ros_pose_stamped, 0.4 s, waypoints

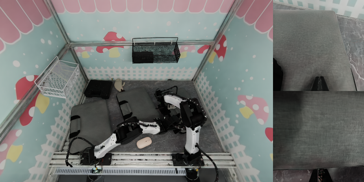R 336 -197 18, -3 -19 -98, -93 -35 9, 9. L 227 -305 55, 30 -82 -49, -94 -35 0, 0. Camera -124 34 883, 63 1 -77, 1 -100 0
right_pose: {position: {x: 0.3356, y: -0.1970, z: 0.0185}, orientation: {x: 0.821, y: -0.562, z: 0.044, w: 0.088}}
right_gripper: {position: 0.0086}
left_pose: {position: {x: 0.2270, y: -0.3055, z: 0.0546}, orientation: {x: 0.709, y: -0.494, z: 0.414, w: 0.287}}
left_gripper: {position: 0.0000}

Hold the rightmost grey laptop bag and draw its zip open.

right_pose: {position: {x: 0.3975, y: -0.1710, z: 0.0206}, orientation: {x: 0.821, y: -0.564, z: 0.063, w: 0.059}}
right_gripper: {position: 0.0071}
left_pose: {position: {x: 0.2211, y: -0.2955, z: 0.0270}, orientation: {x: 0.725, y: -0.506, z: 0.384, w: 0.267}}
